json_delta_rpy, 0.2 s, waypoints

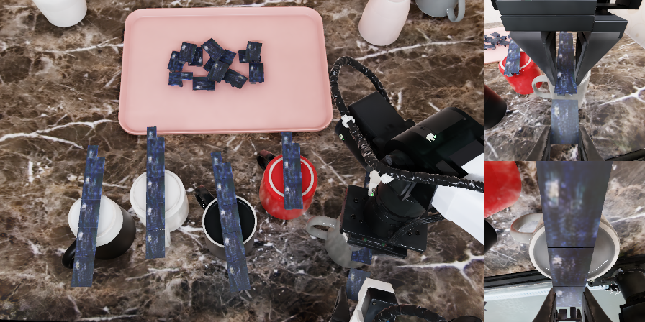R 151 -185 136, -17 6 -98, -24 -97 -2, 25. L 79 -167 128, 87 -19 -45, -22 -97 -2, 25. Camera 5 -9 787, 38 -1 -93, 1 -100 2

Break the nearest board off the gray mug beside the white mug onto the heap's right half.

{"right": {"position": {"x": -8.5, "y": -1.6, "z": 14.0}, "rotation": {"roll": -1.1, "pitch": -0.4, "yaw": -0.5}, "grip": 0.00}, "left": {"position": {"x": -21.6, "y": 23.6, "z": 25.0}, "rotation": {"roll": -0.3, "pitch": -0.3, "yaw": 0.2}, "grip": 0.00}}
